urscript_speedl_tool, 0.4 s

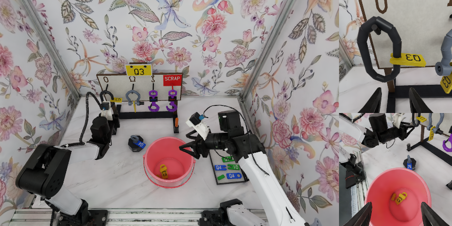R 68 583 344, -83 49 27, 42 24 88, 69. L -292 686 585, -6 12 99, 100 7 6, 42. Camera 880, 1 77 64, 100 -1 0

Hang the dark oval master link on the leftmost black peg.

speedl(in_tool([0.000, 0.000, 0.000, 0.00, 0.00, 0.00]), a=5) # right
rq_move(66) # right
speedl(in_tool([-0.002, -0.061, 0.005, 0.01, 0.06, 0.03]), a=5) # left
rq_move(141) # left
